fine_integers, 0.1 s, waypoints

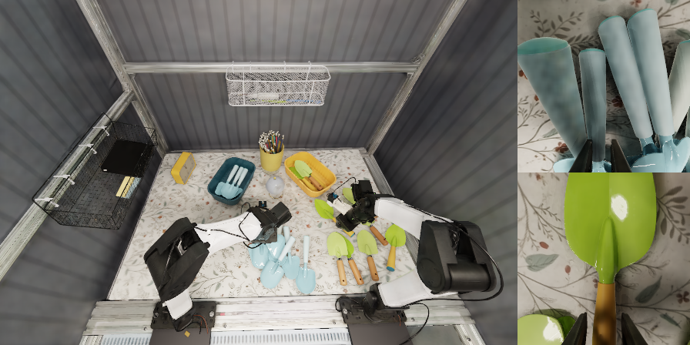R 296 -286 28, 19 14 -97, 57 -82 -1, 34. L 248 45 40, 27 0 -96, -3 -100 0, 19. Camera -49 60 799, 63 -1 -78, -2 -100 -1
29649,-28580,2813,-29057,-9140,-3378,3443,24771,4504,4002,31109,-478,4315,1898

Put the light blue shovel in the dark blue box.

29326,-28729,2001,-29185,-9028,-3216,3504,24668,4672,2701,31204,-536,3971,1874
